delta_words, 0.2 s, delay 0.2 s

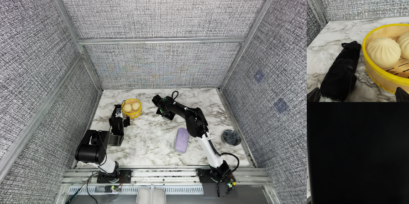R 85 864 571, 16 95 26, 87 -1 -49, 92. L -268 802 524, -20 35 91, 98 14 17, 92. Camera 885, -2 77 64, 100 2 0

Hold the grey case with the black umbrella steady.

R right 3 away 3 tipaway 0 close 1 L right 2 up 1 near 1
